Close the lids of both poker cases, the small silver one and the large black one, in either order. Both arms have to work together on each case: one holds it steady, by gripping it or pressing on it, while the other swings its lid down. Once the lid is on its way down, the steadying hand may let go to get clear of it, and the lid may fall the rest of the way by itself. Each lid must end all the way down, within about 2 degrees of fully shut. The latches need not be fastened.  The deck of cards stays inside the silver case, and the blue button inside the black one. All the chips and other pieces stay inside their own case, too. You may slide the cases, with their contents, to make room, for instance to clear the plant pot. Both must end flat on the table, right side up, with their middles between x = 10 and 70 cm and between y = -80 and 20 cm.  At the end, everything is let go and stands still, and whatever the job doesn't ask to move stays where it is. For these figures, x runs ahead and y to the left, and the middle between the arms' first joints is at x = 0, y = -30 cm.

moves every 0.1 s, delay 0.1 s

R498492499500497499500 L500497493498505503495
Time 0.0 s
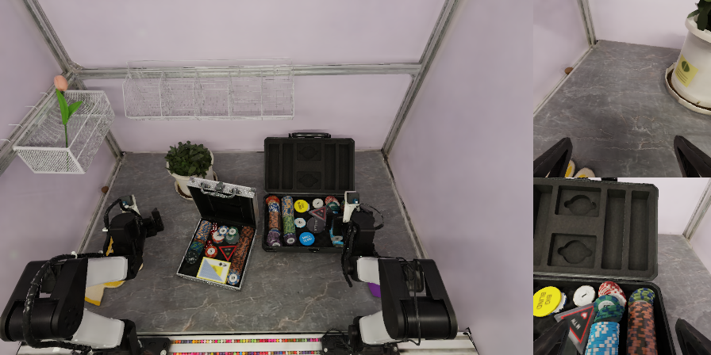C550 R560694380502532595600493500094 L394699373473542587596501529094

R497485499500494499500 L499495486496509507495
R488471497501488498500 L500489474492518513488
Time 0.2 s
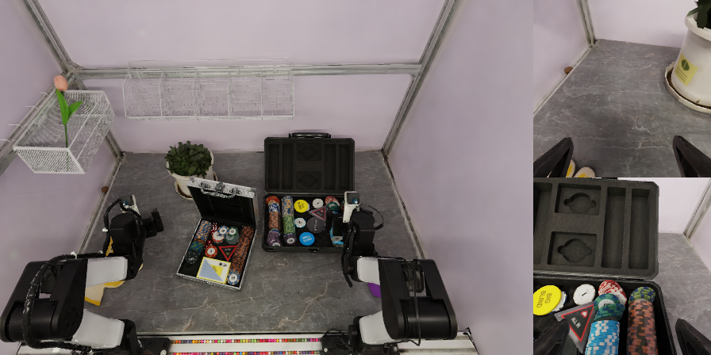C550 R559694379501534594600493502094 L394699371475543587596503527090

R479458496503483497500 L503486465489525518490
R469455494503479496500 L510489458486531521485
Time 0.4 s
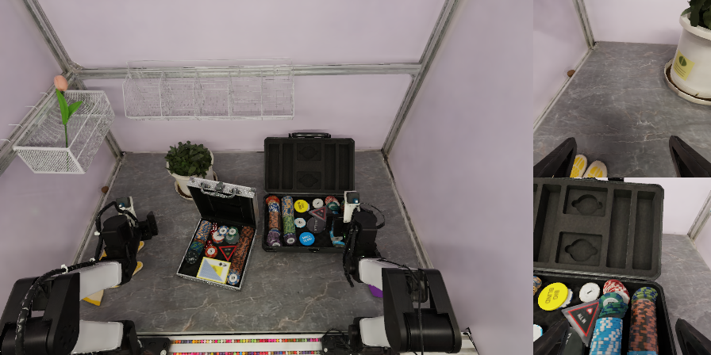C550 R557689378495532595599492508094 L392694367478542588598510519081

R463461491501477495500 L517498455482534523489
R457472487499476495500 L526510452478536523485
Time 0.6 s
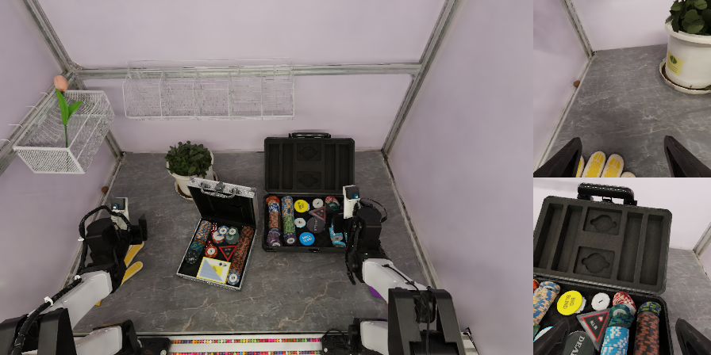C550 R554681377487529595598490516094 L391688361485542589597523506071

R453478486498476494500 L530515452476537523490
R450479485498476495500 L534511454477537523485
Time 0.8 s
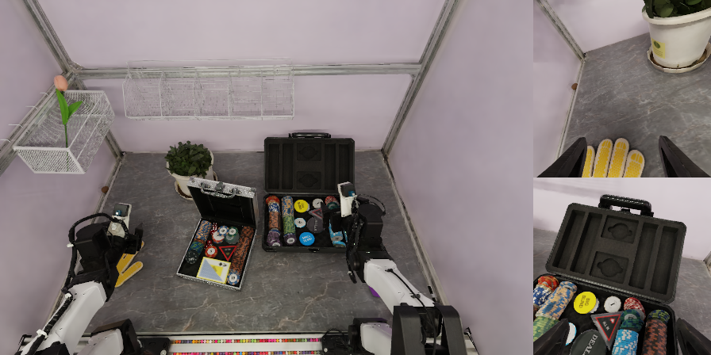C550 R547678375477531592595488528094 L394690354493550586594533488062

R451477485499477495500 L535505456480537523489
R451476485501477495500 L538505458481536523485
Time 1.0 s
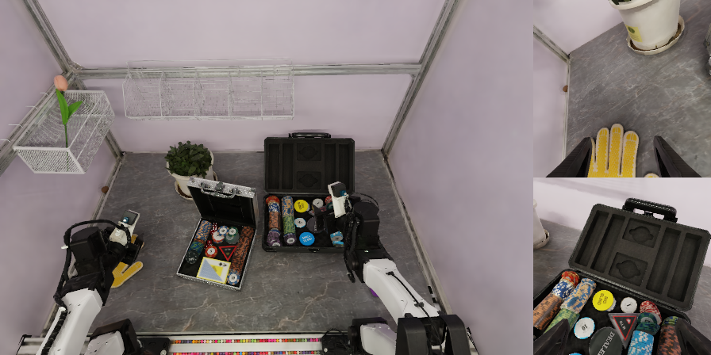C550 R539675373467532589591486538094 L398689348501557582586542470052

R451477485502477495500 L539508458481536523490
R451479485502477495495 L542511460481536523485
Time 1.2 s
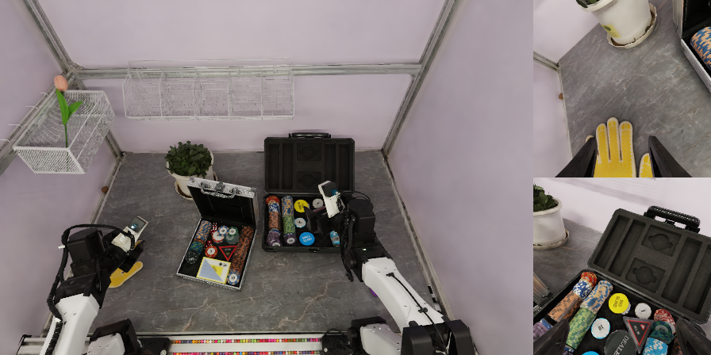C550 R532673371458533585586485548094 L403688343508564577574548453043

R451478486502477495495 L539511461481534523489
R450479487503478496500 L536512464483532524490
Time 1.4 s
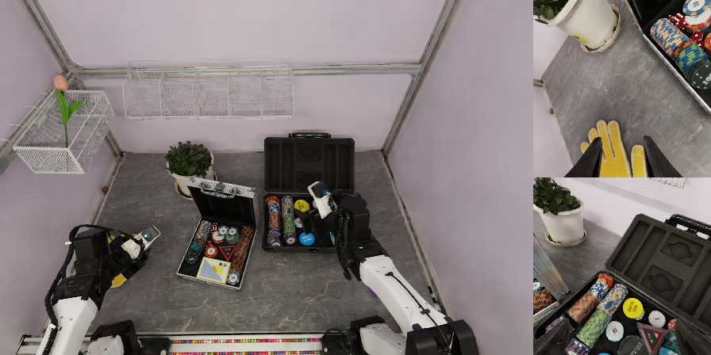C550 R524671368450534580580483558089 L411689338515571569557550435033

R450481488502478496500 L533511466484530525495
R449487489501478495500 L530513470485528526500
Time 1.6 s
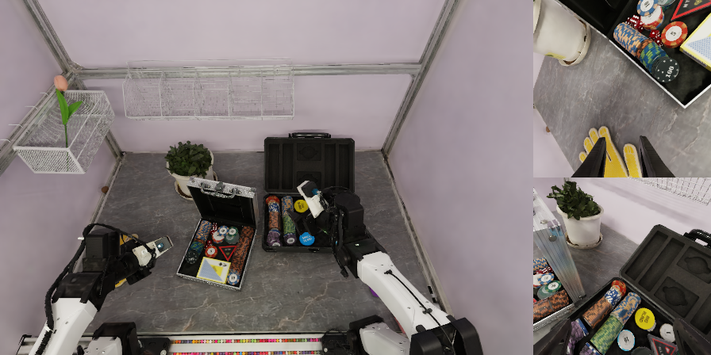C550 R516668366442534574573481566089 L418690334519577561538551423029

R450488491502478495500 L527516474485527526500
R449490494503478496500 L524520478486526526500
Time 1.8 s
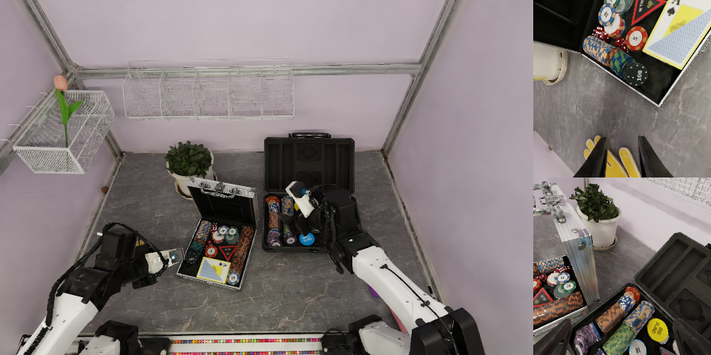C550 R508667365436536567565479573089 L424692330519584551517548414029

R449492496503478496500 L522521482488525525500
R458494500503481497500 L516518488491521521500
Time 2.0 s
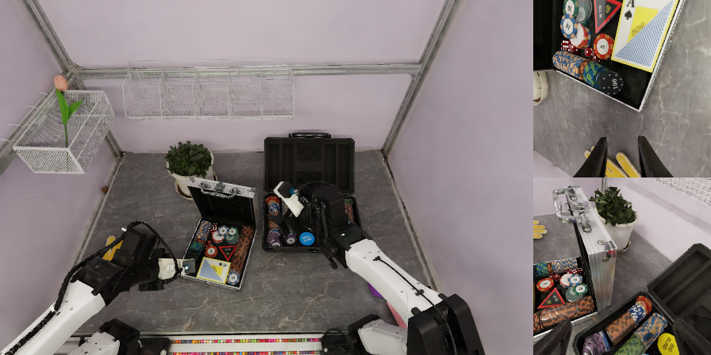C550 R501668365430538560556478580089 L429697326515590540498541409029

R467495502503484498500 L510513493494516516500
R481493501503489500500 L503505498498509510500
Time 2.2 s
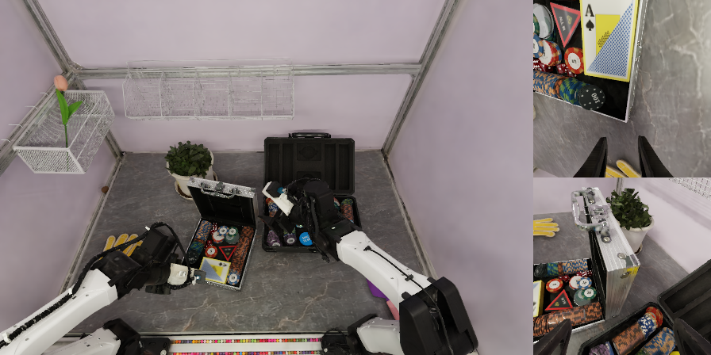C550 R495669365426540555550477584089 L432701325509594533485534407029

R487491499503493501500 L501498500501505505500
R491489498503495501500 L499495501501502503500
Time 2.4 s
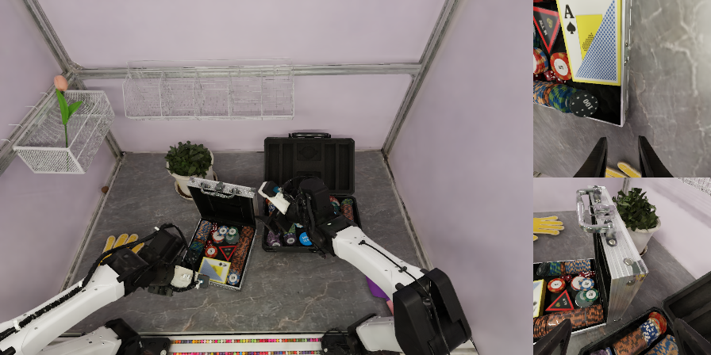C550 R494670365425540553547477585089 L432701325507594533481534408029

R493488498503496501500 L499495501
R493488499503496502500 L500495500
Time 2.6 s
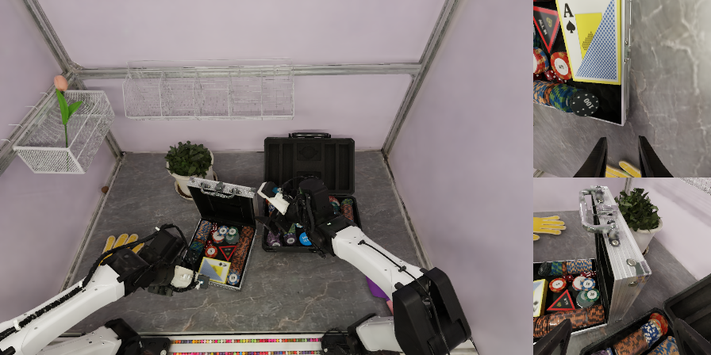C550 R494669365425540552547477585089 L432701325507594533481534408029

R494489499503496502500 L500496500
R495491499502497501500 L500498499
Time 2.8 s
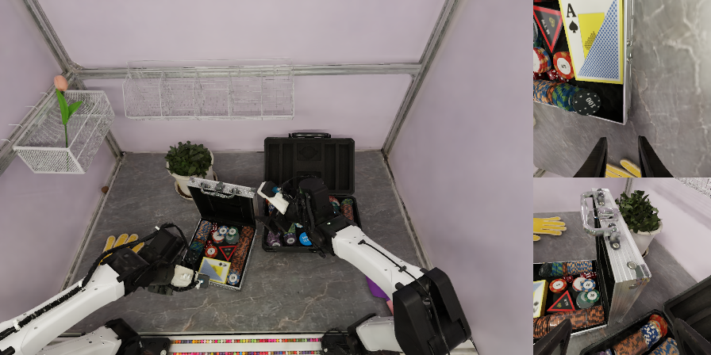C550 R493668365424539552546476586089 L432700325507594534480534408029

R496494499
R498497500
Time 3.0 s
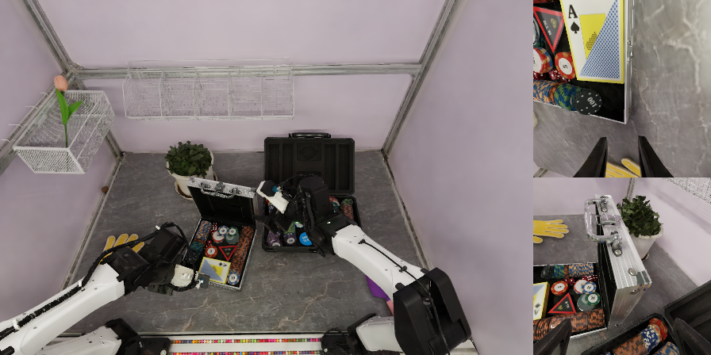C550 R492666365423538551545475586089 L432700325506594533480534408029

hold
R501503500
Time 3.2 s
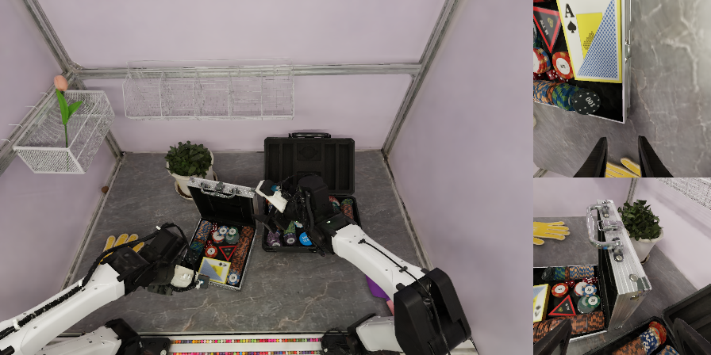C550 R492666365422537551544475586089 L432700325506594533479533408029

R501503500
R501502501
R501502501
hold
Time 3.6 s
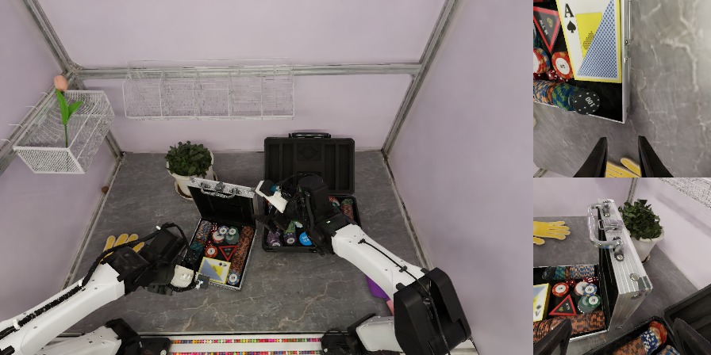C550 R492666365422538550544475586089 L432700325506594533479533408029

hold
hold
